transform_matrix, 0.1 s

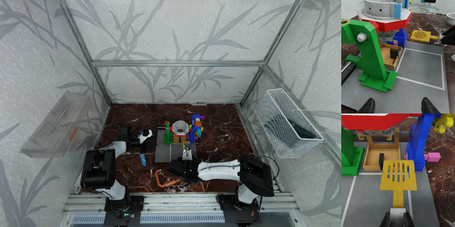R 239 -38 90, 84 -8 -53, -7 -100 4, 15. L 315 159 115, 26 -91 -34, -96 -27 0, 51. Camera -111 61 894, 64 -1 -77, -1 -100 0
right matrix: 0.533 -0.070 0.843 0.239 -0.004 -0.997 -0.080 -0.038 0.846 0.040 -0.532 0.090; gripper: 0.015
left matrix: 0.088 -0.963 0.255 0.315 -0.324 -0.270 -0.907 0.159 0.942 -0.003 -0.335 0.115; gripper: 0.051

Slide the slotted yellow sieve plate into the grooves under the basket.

right matrix: 0.496 -0.028 0.868 0.243 -0.011 -1.000 -0.026 -0.003 0.868 0.003 -0.496 0.104; gripper: 0.000
left matrix: 0.087 -0.963 0.254 0.315 -0.322 -0.268 -0.908 0.159 0.943 -0.003 -0.333 0.115
